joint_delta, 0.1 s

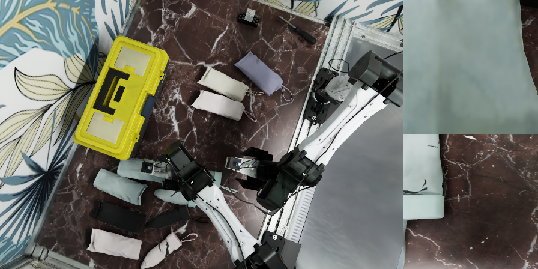R joints 73 102 73 -44 30 60, 193 37 99, 54 10 -84, 15 -99 -2, 76. L joints -31 112 74 -27 -25 -39, 416 135 48, 53 17 -83, 23 -97 -5, 68. Camera 312 72 909, 4 -11 -99, -94 -35 0

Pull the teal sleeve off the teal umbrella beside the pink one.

R507422438482549510501 L468538518516449414459
